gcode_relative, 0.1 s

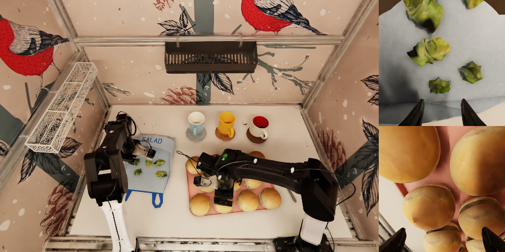R 208 -50 84, 0 -9 -100, 96 -27 2, 92. L 423 329 48, 1 0 -100, -95 30 -1, 48. Camera -74 108 897, 61 -5 -79, -10 -99 -1

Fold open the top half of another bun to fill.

T1 G91 G1 X-2.3 Y1.7 Z-0.3 A-0.1 B-0.1 C0.1 S92.6
T2 G91 G1 X0.0 Y0.0 Z0.0 A0.0 B0.0 C0.0 S46.7
